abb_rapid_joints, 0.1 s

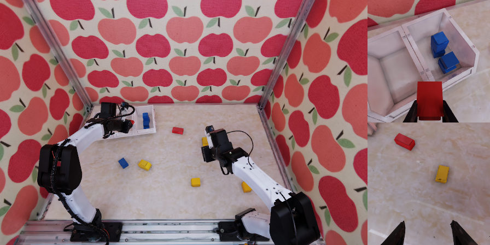R joints 23 71 47 -26 2 5, 315 -180 132, 61 20 -77, 30 -96 -2, 58. L joints -5 103 76 -22 9 10, 480 238 125, 63 -21 -75, -32 -95 0, 31. Camera -132 -66 873, 64 1 -77, 0 -100 -1
T_ROB_R: MoveAbsJ [22.7,70.6,46.9,-26.1,2.4,5.1], vmax, fine, tool0;
T_ROB_R: g_MoveTo 58.2;
T_ROB_L: MoveAbsJ [-4.5,103.0,75.9,-21.9,8.9,10.3], vmax, fine, tool0;
T_ROB_L: g_MoveTo 30.9;

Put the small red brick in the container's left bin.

T_ROB_R: g_MoveTo 58.1;
T_ROB_L: MoveAbsJ [-0.6,102.3,80.5,-28.2,7.5,9.4], vmax, fine, tool0;
T_ROB_L: g_MoveTo 14.7;
